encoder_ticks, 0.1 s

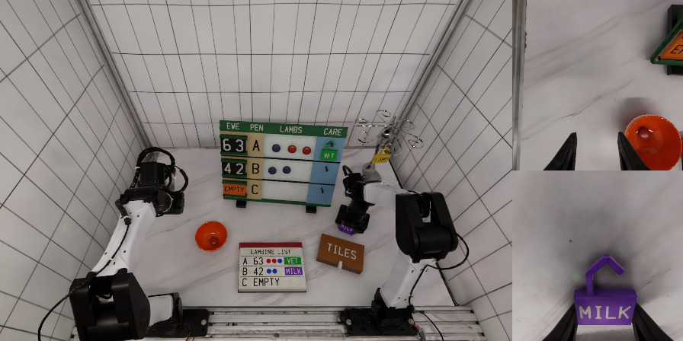R joints 4 106 62 -46 0 31, 308 -282 14, -1 -1 -100, -45 -89 1, 51. L joints 6 73 60 -47 3 5, 316 327 175, 50 -1 -87, -1 -100 0, 39. Camera -142 57 885, 65 0 -76, 0 -100 -1
2098,3255,2755,1524,2054,2402,51,2111,2877,2730,1518,2082,2108,39

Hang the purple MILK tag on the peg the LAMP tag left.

2097,3240,2772,1495,2048,2399,43,2111,2877,2730,1518,2082,2108,38
